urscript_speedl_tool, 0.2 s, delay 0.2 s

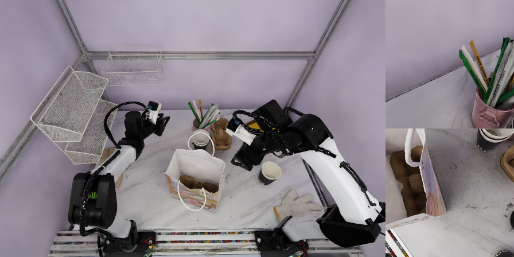R 167 547 336, -40 88 27, 59 2 81, 85. L -125 630 577, 55 23 80, 83 -1 -56, 30. Camera 876, 0 78 63, 100 0 0

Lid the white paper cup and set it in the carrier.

speedl(in_tool([-0.063, 0.114, 0.053, -0.16, -0.14, 0.39]), a=5) # right
rq_move(21) # right
speedl(in_tool([0.000, 0.000, 0.000, 0.00, 0.00, 0.00]), a=5) # left
rq_move(173) # left
